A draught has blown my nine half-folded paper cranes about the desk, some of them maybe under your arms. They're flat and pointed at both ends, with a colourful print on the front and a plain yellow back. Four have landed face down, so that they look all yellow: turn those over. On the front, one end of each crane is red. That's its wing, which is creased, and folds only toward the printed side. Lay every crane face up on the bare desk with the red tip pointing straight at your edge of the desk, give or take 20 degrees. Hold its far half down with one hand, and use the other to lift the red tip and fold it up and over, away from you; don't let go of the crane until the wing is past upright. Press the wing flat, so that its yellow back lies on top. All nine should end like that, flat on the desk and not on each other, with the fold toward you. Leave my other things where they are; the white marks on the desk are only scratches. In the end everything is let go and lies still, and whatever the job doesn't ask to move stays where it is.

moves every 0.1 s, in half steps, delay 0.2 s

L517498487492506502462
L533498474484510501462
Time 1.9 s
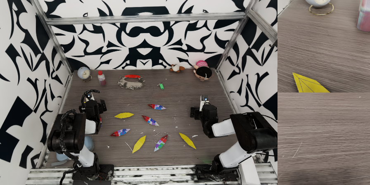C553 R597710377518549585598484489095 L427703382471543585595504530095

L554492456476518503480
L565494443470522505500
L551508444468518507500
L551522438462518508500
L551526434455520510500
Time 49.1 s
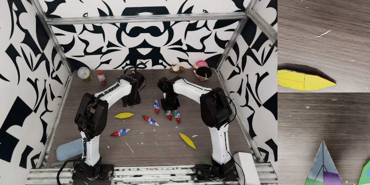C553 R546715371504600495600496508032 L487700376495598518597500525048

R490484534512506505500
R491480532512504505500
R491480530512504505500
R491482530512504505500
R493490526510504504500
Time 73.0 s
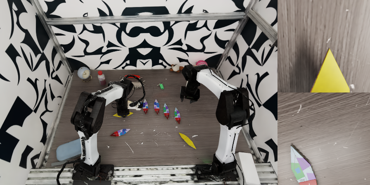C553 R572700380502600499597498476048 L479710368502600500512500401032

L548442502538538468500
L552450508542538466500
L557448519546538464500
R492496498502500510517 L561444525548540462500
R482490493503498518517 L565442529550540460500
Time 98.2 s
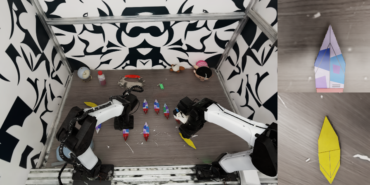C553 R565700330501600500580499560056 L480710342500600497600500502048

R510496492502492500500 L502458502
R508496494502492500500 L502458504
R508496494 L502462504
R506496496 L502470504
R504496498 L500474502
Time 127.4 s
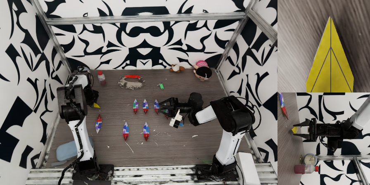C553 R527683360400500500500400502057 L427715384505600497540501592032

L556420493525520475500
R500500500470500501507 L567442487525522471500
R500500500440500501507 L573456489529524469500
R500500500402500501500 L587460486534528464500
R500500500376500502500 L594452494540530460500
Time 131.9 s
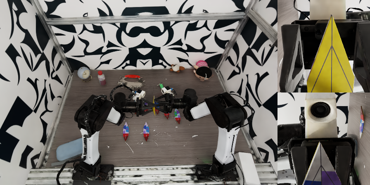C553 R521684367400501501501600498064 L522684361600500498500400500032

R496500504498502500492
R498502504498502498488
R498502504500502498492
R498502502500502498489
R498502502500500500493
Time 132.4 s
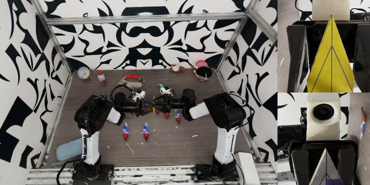C553 R519684367400501501501600498051 L522685361600501498501400501032

R500500500500500500481
R500500500500500500485
R500500500500500500492
hold
hold
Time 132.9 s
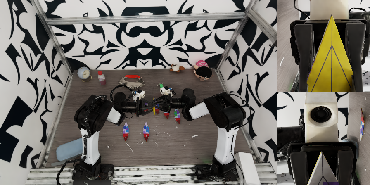C553 R519684367400502502502600497032 L522685361600500498500400500032

hold
R500500498500500500506
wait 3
L500502500498500500526
L500502500498500500526
L500502500498500500516
hold
hold
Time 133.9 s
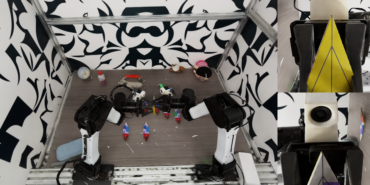C553 R519684367400502502502600497032 L522685361600500498500400500057

hold
R506500500 L488502499
R512500499 L476502499
R528500499 L458502498
R542500498 L444500497
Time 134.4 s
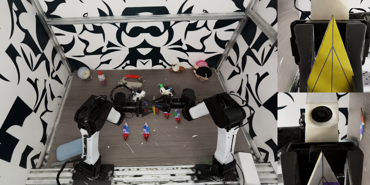C553 R519684367400502502502600497032 L522685361600500499500400501057

R538496500 L456498494
R526490497 L476492489504504498500
R512486493506496502500 L477490485506506508500
R508486490506496502500 L465492482505506518500
R506486492506496502500 L441498483502504534500
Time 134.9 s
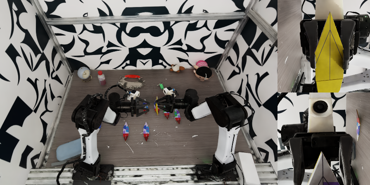C553 R523686368400503504502600495032 L515686362600501501501400503057

R506486492506496502500 L423514482500504546500
R498488490506496490500 L415536478491504556500
R491492488505498480500 L401546467487506563500
R481504481502498464500 L386546457487504571500
R471526481496500452500 L372536450488506578500
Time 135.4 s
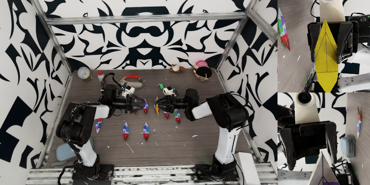C553 R524684367400503502503600498032 L507683364599516503516401497057

R463550478491502442500 L363532442490508584500
R465568474487504435500 L361530431488510586500
R471578471485506431500 L361532425486512585500
R477576469485506429500 L371532422482514581500
R479570469489504429500 L387534425483514571500
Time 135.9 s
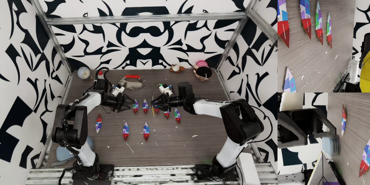C553 R516684363405531501531595503032 L486688366584554508554416499057

R483562471493504430500 L399532435483512565500
R485562471495504432500 L400528447485508561500
R487566471493504430500 L400522459489506562500
R489576471491506430500 L400520463491504560500
R489584473491506428500 L400518465491504560500
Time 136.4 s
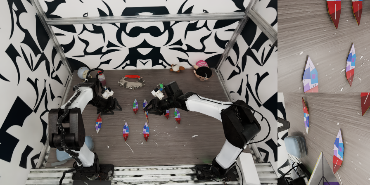C553 R508690357422562502562578504032 L466694359555583503583445500057

R495590470489506425500 L397518467491504560500
R497588470491508426500 L397518467491502562500
R499582472491508426500 L403518469491502558500
R501578470493510426500 L407518468492502554500
R503566470493510426500 L423518468490502544500
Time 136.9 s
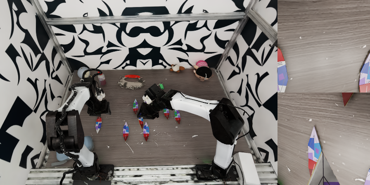C553 R501698352446584501584554506032 L450697357526597503597474501057

R508556466493510426500 L437518467488502535500
R514560467493510428500 L459510472491502524500
R522570467493510430500 L475506475491502514500
R535582470493510436500 L485504473492502508500
R541588472493510444500 L491502474492502504500
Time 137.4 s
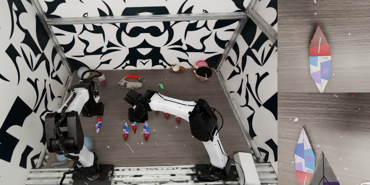C553 R492705349475597503597525506032 L439699356504600502600496501057

R545566478494508456500 L493502474490502504500
R541542486495508468500 L493502474490500502500
R535522490497506476500 L495502478492500502500
R528516491497506480500 L497502480492500500500
R526518491497504482500 L501500486
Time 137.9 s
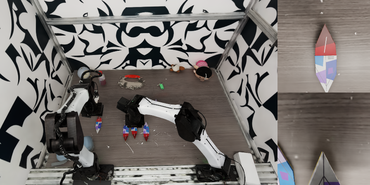C553 R493715346494600501600506504032 L438700355501600502600499500057

R527520489497504482500 L500500492
R527530489495504484500
R521534489495502486500
R512528493496500492500
R510524494
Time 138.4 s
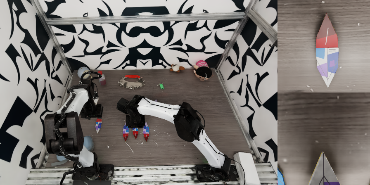C553 R495717346499600501600501502032 L438700353501600498600499500057

R508518494
R508520494
R506516494498500498517
R506514496500500498517
R506514496500500498510
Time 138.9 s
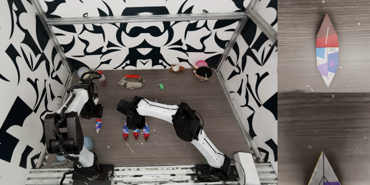C553 R496719345501600500600499502037 L438700353501600498600499500057

R506512494
R504508496
hold
R500476500
R500452500
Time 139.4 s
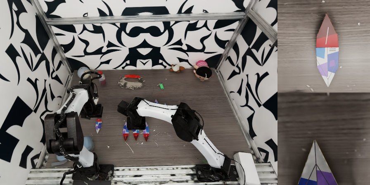C553 R497721345502600500600498502048 L438700353501600498600499500057

R500452500
R498438500
R500434500
R502430498
R502436500
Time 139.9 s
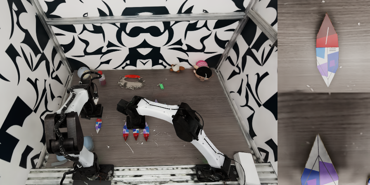C553 R497717345503600500600497502048 L438700353501600498600499500057

R506442498
R506446498
R504446498
R502448498
R502448498
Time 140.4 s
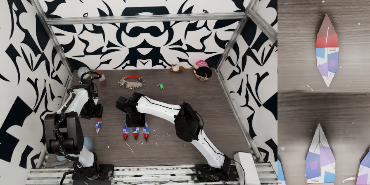C553 R496711345503600500600497502048 L438700353501600498600499500057

R502450498
R504456498
R504462498
R504466500
R502466500
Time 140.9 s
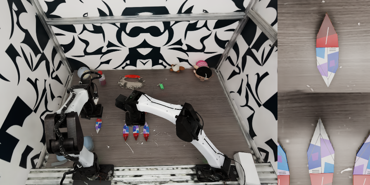C553 R497708345503600500600497502048 L438700353501600498600499500057

R500468502
R500470502
R500470502
R500472502
R502478500
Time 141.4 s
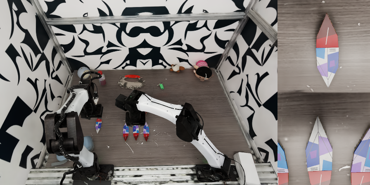C553 R497706345503600500600497502048 L438700353501600498600499500057

R502482500
R500486502
R500490502
hold
hold
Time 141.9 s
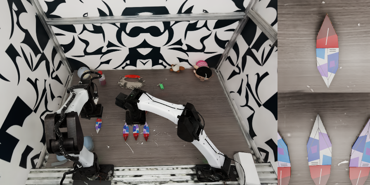C553 R497703345502600500600498502048 L438700353501600498600499500057

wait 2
L500528498500498500507
L500558498500496502507
L500580492
L500584490498494500500
L502570494
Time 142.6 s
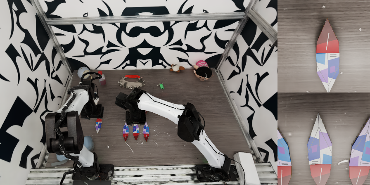C553 R497703345502600500600498502048 L438705353501600498600499501064

L502542502504496500500
L502536502
L502534498
L502532490
L503526486
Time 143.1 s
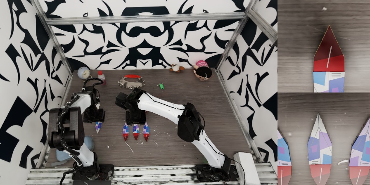C553 R497703345502600500600498502048 L437714354501600500600499502064

L503516488
L503514486
L503514484
L503514482
L503512484
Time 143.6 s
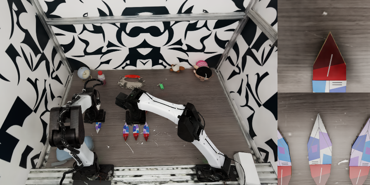C553 R497703345502600500600498502048 L437716354501600501600499502064

L502514490
L502516496
L500518500
L500514502
L500514502
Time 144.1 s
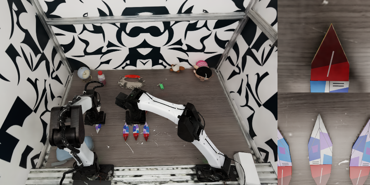C553 R497703345502600500600498502048 L438719352501600498600499503064

L500516502
L500512502
L500508502
hold
hold
